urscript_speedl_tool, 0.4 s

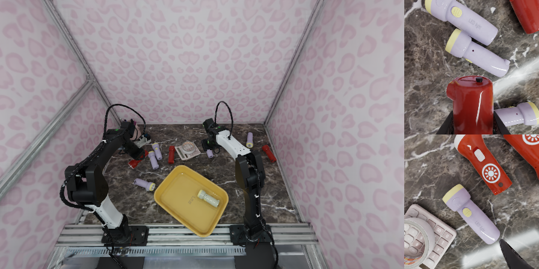R 49 790 546, -12 95 30, 95 2 31, 61. L -353 768 465, 12 98 15, 83 -2 -56, 37. Camera 898, 0 77 63, 100 0 0

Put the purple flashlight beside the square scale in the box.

speedl(in_tool([-0.001, -0.002, -0.001, 0.00, 0.00, 0.00]), a=5) # right
rq_move(87) # right
speedl(in_tool([-0.001, 0.000, 0.000, 0.00, 0.00, 0.00]), a=5) # left
rq_move(255) # left
